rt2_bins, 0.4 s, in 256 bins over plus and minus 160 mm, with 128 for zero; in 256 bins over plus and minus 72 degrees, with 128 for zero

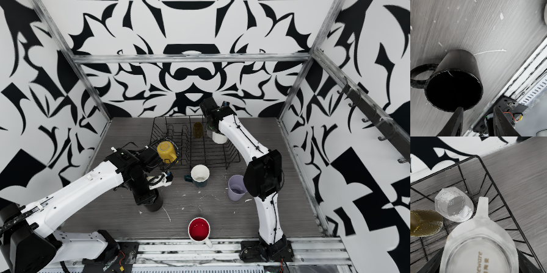R 495 -144 186, 55 -23 -80, -38 -93 1, 76. L 166 162 138, -11 -4 -99, -86 -50 11, 34. Camera -52 -56 802, 62 -1 -78, -1 -100 1

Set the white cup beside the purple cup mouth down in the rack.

0 127 128 103 128 129 129 113 124 127 107 128 128 128 165
